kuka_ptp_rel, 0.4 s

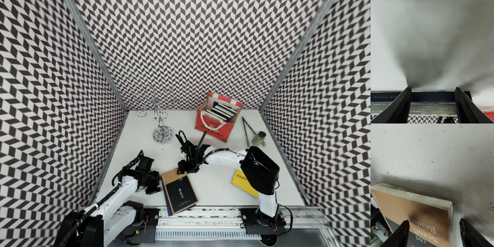R joints 52 117 77 -32 -23 40, 212 83 28, -15 46 -88, 24 -84 -48, 62. L joints -12 62 21 -39 19 -116, 148 217 14, 9 -35 -93, 98 21 1, 54. Camera -42 64 796, 63 1 -78, 0 -100 -1

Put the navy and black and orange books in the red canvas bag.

R: PTP_REL {A1 1.23, A2 1.50, A3 1.67, A4 0.34, A5 0.36, A6 1.22}
R: GRIP(62.1)
L: PTP_REL {A1 -0.18, A2 0.04, A3 -0.22, A4 0.33, A5 -0.04, A6 -0.19}
L: GRIP(54.3)
